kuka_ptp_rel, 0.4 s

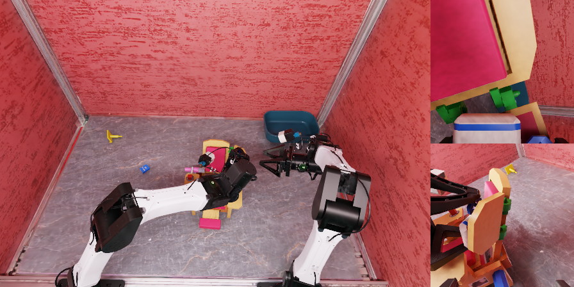R joints -16 112 80 -55 -79 -67, 393 -242 172, 28 94 -20, 88 -33 -34, 65. L joints -60 124 96 -3 -46 -101, 386 -137 175, 92 -16 -35, 30 -28 91, 68. Camera -117 -55 872, 63 -1 -78, 1 -100 2

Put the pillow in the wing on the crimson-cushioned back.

R: GRIP(66.3)
L: PTP_REL {A1 -0.08, A2 0.46, A3 -0.15, A4 0.36, A5 -0.40, A6 -0.34}
L: GRIP(56.6)
